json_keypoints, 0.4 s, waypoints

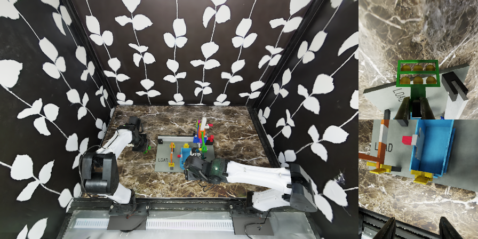R 142 -3 130, 33 34 -88, 16 -94 -30, 51. L 300 258 98, 19 -22 -96, 97 -12 22, 11. Camera -124 59 883, 63 0 -77, 1 -100 1
{"right": {"points": [102.7, -43.3, 235.6, 136.9, 30.6, 140.6, 148.1, -36.3, 119.2]}, "left": {"points": [277.7, 284.4, 212.7, 315.7, 256.1, 101.3, 285.3, 259.8, 94.4]}}

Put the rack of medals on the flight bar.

{"right": {"points": [102.9, -43.3, 235.7, 136.8, 30.9, 140.6, 148.1, -36.4, 119.1]}, "left": {"points": [263.6, 225.0, 221.4, 277.5, 160.6, 120.5, 257.6, 160.8, 119.7]}}
